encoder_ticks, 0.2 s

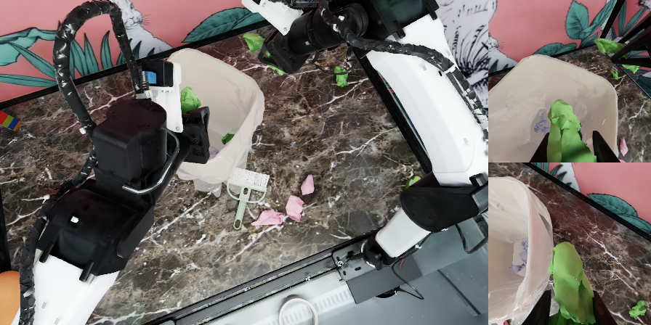R joints 11 107 122 -70 -14 -19, 443 -181 304, 51 34 -79, 56 -83 1, 36. L joints -42 91 93 -34 -5 -15, 357 -6 323, 67 -51 -54, -50 -85 18, 35. Camera 131 -10 750, 26 -10 -96, -36 -93 0
2168,3265,3436,1257,1890,1830,36,1566,3082,3107,1660,1987,1881,35

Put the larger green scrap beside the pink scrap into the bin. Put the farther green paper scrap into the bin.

2199,3266,3491,1228,1944,1881,31,1562,3242,3303,1447,1897,1836,29
